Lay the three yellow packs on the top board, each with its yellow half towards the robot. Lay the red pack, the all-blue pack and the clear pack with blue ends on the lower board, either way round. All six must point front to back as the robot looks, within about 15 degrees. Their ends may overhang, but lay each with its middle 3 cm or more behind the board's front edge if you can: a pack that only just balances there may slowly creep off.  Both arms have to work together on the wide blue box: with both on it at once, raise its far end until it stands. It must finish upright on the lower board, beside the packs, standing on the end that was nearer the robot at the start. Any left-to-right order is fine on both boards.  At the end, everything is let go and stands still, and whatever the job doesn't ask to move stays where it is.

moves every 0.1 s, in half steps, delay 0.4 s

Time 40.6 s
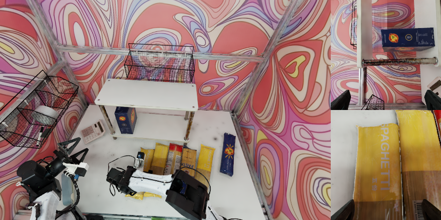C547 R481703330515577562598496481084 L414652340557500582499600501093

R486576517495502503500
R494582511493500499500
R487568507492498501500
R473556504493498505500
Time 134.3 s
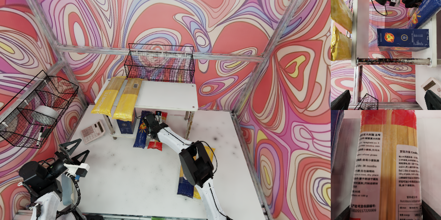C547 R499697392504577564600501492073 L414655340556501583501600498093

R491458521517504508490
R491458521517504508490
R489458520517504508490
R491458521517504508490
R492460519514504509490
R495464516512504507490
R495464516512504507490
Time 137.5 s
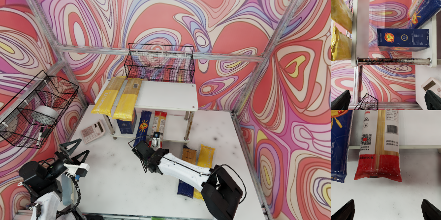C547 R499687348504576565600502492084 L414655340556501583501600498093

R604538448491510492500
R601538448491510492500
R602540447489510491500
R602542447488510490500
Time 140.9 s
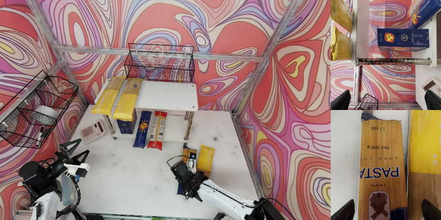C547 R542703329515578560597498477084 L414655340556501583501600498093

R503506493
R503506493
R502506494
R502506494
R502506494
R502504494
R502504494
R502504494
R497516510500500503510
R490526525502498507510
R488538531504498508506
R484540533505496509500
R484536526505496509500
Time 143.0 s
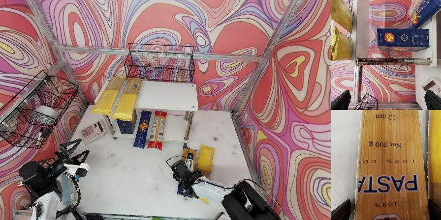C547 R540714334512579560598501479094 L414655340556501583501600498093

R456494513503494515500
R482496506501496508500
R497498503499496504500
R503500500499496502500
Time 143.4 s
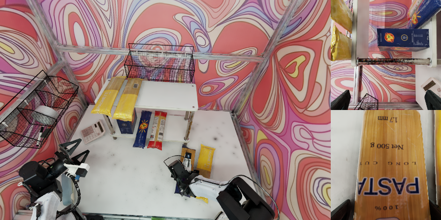C547 R537714336513577562598501479094 L414655340556501583501600498093

R506506492497494500500
R510510488496494499500
R513512484493496497500
R517516483491496495500
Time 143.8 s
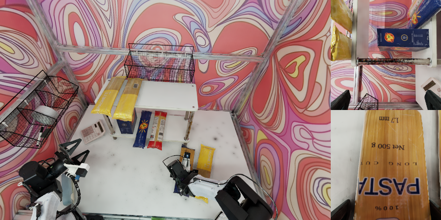C547 R536714336512577562598501480094 L414655340556501583501600498093

R515516481491498495500
R518520478487498494500
R517524473485498493500
R520528469482498493500
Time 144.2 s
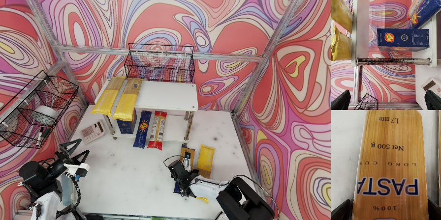C547 R537714336511577563598501482094 L414655340556501583501600498093

R520528469482498493500
R520528469484498495500
R520528469485498493500
R518528468485498493500
R518528468482498493500
R520528469482498493500
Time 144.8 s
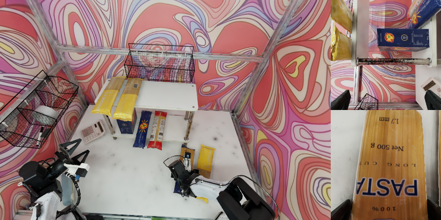C547 R537714336511577563598501483094 L414655340556501583501600498093

R520528469482498493500
R518528468482498493500
R518528468485500493460
R518528468485500493460
R517528470483498492460
R517528470483498492460
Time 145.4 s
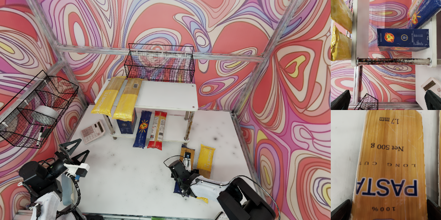C547 R537714336510577563599501483094 L414655340556501583501600498093

R517528470484498495460
R517528470484498495460
R518528468482498493490
R517528470484498495490
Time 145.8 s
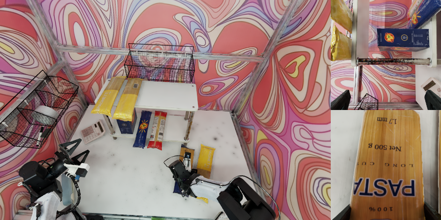C547 R537714336510577563599501483076 L414655340556501583501600498093

R517528470485498493490
R517528470483498492490
R517528470484498495490
R517526470484498495490
R518528468482498493490
R517528470485498493490
R514518473487500494490
R512508476491500495490
R503484484500502500490
R495458493509504502490
R490426500516506505490
R481396511527508511490
R479364514530510514490
R477342515530512514490
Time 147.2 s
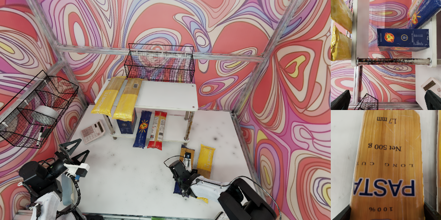C547 R538714335511578562599500483076 L414655340556501583502600498093

R463340524530510511490
R456354526525508507490
R443386536522504505490
R434408544520502504490
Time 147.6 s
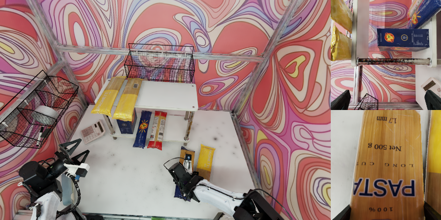C547 R536706330509579561599501485076 L414655340556501583502600498093

R436424551520502504490
R436426566522502505490
R436418582524500509490
R451422573525502510490
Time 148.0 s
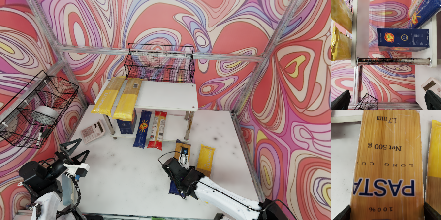C547 R528691331505577564599504488076 L414655340556501583502600498093

R466426586527502511490
R482434601526504513490
R484436595526504513490
R478432606527502514490
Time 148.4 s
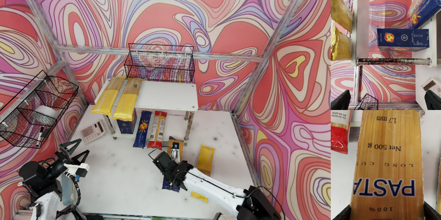C547 R519688336505578563600501491076 L414655340556501583502600498093

R472428611529498515490
R467426604529498518490
R472426614530500517490
R475424616531500515490
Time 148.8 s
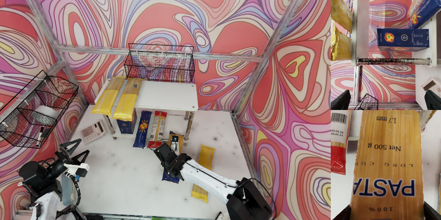C547 R521689345508578562599498489076 L414655340556501583502600498093

R473422607531498515490
R475420614533500516490
R478418619531498515490
R476418609531500515490
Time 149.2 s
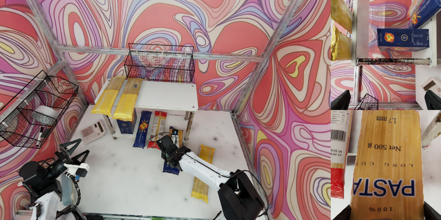C547 R521689355507578562600498490076 L414655340556501583502600498093

R478420616533500516490
R478420619534500515490
R476420609534498515490
R481428616534500515490
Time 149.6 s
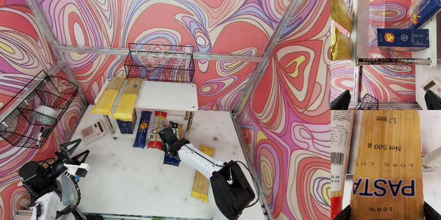C547 R522690365507578562600498491076 L414655340556501583502600498093

R481436616533500514490
R478432606533500514490
R479444593531500512490
R481448575528498513490
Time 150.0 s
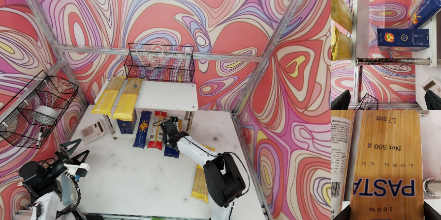C547 R522691376507578562600499491076 L414655340556501583502600498093

R479444570528500513490
R480446563527500511490
R481452552524500512490
R483456543521500509490
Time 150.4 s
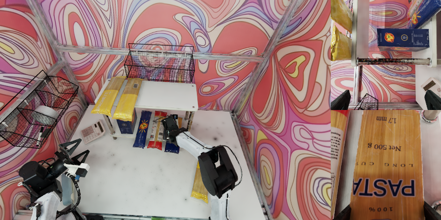C547 R523696383507579560600498491076 L414655340556501583502600498093

R486462540519500508490
R487468538518500507490
R487470538518500507490
R488476534515500507490
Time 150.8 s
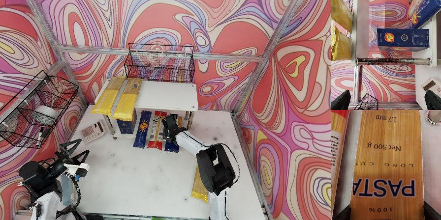C547 R523697386506579561600499492076 L414655340556501583502600498093

R489480532513500506490
R490484528512500504490
R490484528512500504490
R490484528512500504490
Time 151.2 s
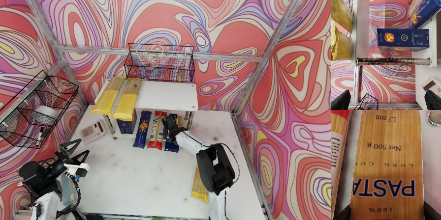C547 R522697386506579562600499492076 L414655340556501583502600498093

R491484527512500504490
R491484527512500504490
R491484527512500504490
R491484527512500504490
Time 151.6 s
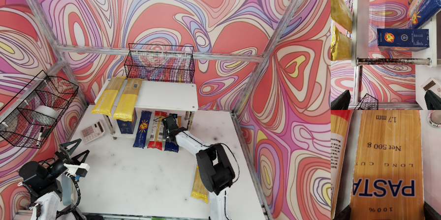C547 R522698387505578562600500492076 L414655340556501583502600498093

R491484527510500503490
R491484527510500503490
R494484523510500503490
R495484519510502503490
R495484519507502503490
R496484517507502503490
R496484517507502503490
R496484517507502503490
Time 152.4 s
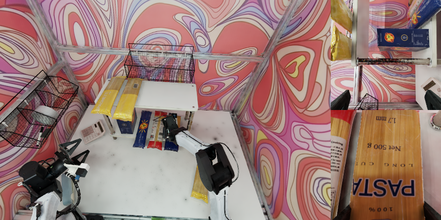C547 R521698388504578563600500493076 L414655340556501583502600498093

R496484517507502503490
R496484517507502503490
R496484517507502503490
R497484516507502503490
R496484515507502503490
R497484513507502503490
R497484513507502503490
R497486513506502502514
R497488510506502502511
R497488503503500503510
R502492488497500500500
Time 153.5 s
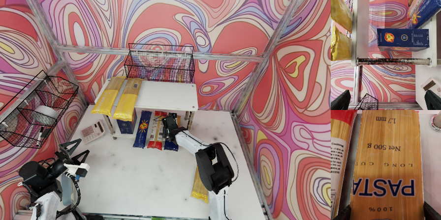C547 R521698388504577563600501493076 L414655340556501583502600498093

R501478464
R499462440494500498500
R500450415
R499440399
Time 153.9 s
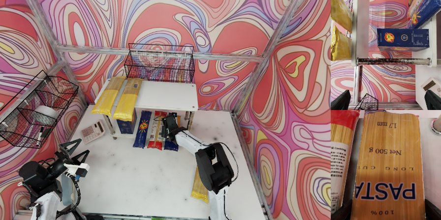C547 R521697389504576564600501492087 L414655340556501583502600498093

R498442398
R503460394
R507478393497506497500
R511488388495506496500
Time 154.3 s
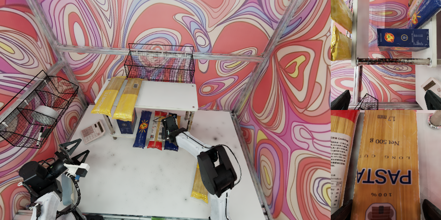C547 R521694384503577563600501494087 L414655340556501583502600498093

R511488388495508496500
R513484392497508497500
R514484393498508499500
R535492397497512497500
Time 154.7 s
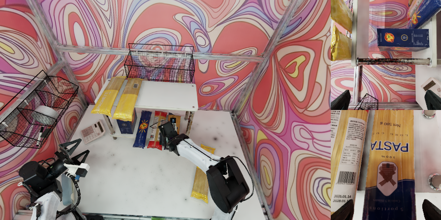C547 R518688370502577564600501495087 L414655340556501583502600498093

R555500400498516496500
R559504421497516495500
R574510437497518495500
R586516451498520496500
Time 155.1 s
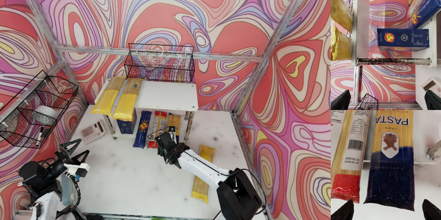C547 R516686355501577564600502496087 L414655340556501583502600498093

R599522451497520495500
R605520456498522496500
R601516461500520497500
R600520460500520497500
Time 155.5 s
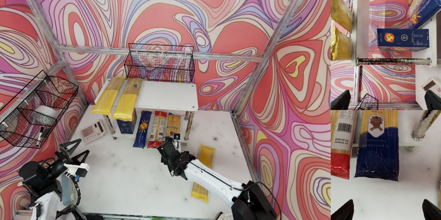C547 R523686345504577564600502491087 L414655340556501583502600498093

R597522460500518497500
R592524459498516496500
R584522460498512496500
R558518467497506497500
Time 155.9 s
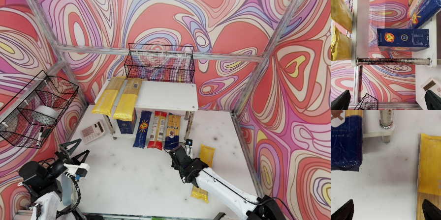C547 R538689339510577562598502481087 L414655340556501583502600498093

R544524471495502496500
R534530474494502498500
R534536474494502498500
R530532475
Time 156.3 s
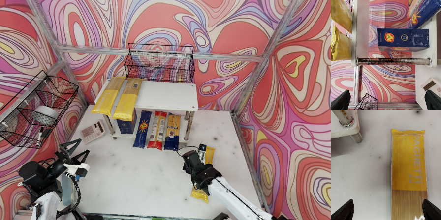C547 R552692335518576562596502471087 L414655340556501583502600498093

R524526480497500500500
R517520483
R508520483
R505522484
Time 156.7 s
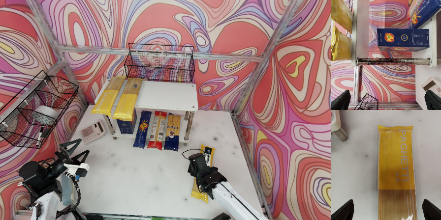C547 R558695333521577561595500468087 L414655340556501583502600498093

R505526484
R505528484
R505526484
R503520487
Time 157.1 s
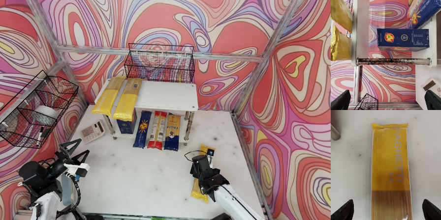C547 R561697332521576561594501467087 L414655340556501583502600498093

R503516487
R501514486
R503514484494500501500
R502516481493500499500
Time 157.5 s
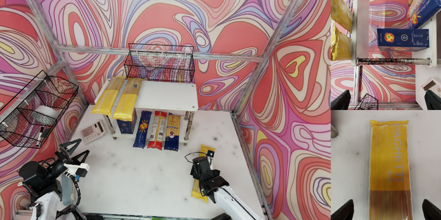C547 R562699332521576561594501467087 L414655340556501583502600498093

R502516481493500499500
R504516483493500499500
R504516483493500499500
R502516481493500499500
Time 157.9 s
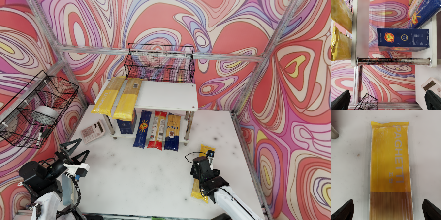C547 R562699332520576562594501467087 L414655340556501583502600498093

R502514481493500499500
R504514483494500501500
R504514483494500501500
R504514483494500501500
R502514481494500501500
R502514481494500501500
R503512484
R501510486
R501510486
R501510486
R501508486
R500508487
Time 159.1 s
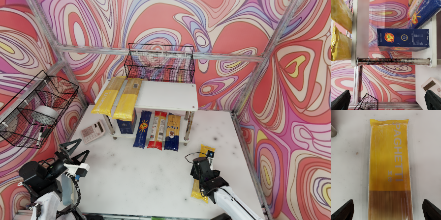C547 R562700332521576561594501467087 L414655340556501583502600498093

R502508488
R502508488
R502508488
R500506490
R500506490
R507522498496500499508
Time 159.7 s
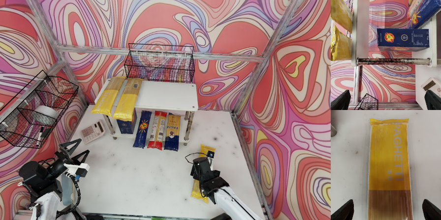C547 R562700331520576561595501467087 L414655340556501583502600498093

R513536506493498499508
R517554511493498499505
R513558516496494499500
R503538515500492500500
R496530517503492503500
R493524518506494502500
R495524509
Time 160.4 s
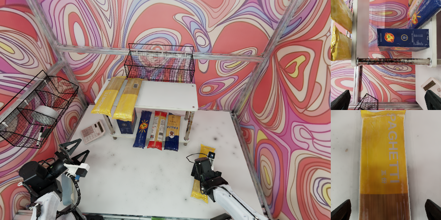C547 R565706332522579558594499466093 L414655340556501583502600498093

R498524499499496502500
R498516496497498500500
R499518492494498501500
R500522484493498499500
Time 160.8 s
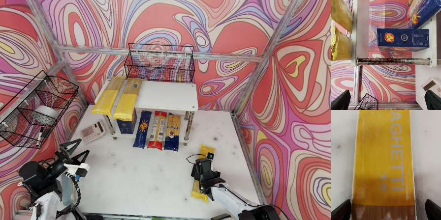C547 R565712333521579558595499468093 L414655340556501583502600498093

R501522480490498500500
R502526476487498500500
R502530468484496497500
R502532466481496498500
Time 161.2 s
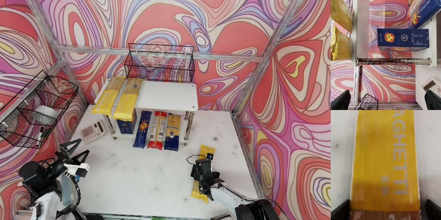C547 R565714334520578559595500468093 L414655340556501583502600498093

R503532464481498498500
R503532464481498498500
R503532464481498498500
R503532464481498498500
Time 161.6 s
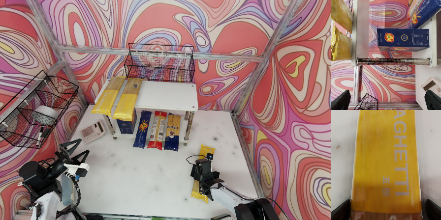C547 R565714335519578560595501468093 L414655340556501583502600498093

R503532464481498498500
R503532464481498498500
R502530466481498498500
R503530464481498498500
R503530464481498498460
R503532464481498498460
R503532464481498498460
R503530464481498498460
R503530464481498498460
R503530464481498498460
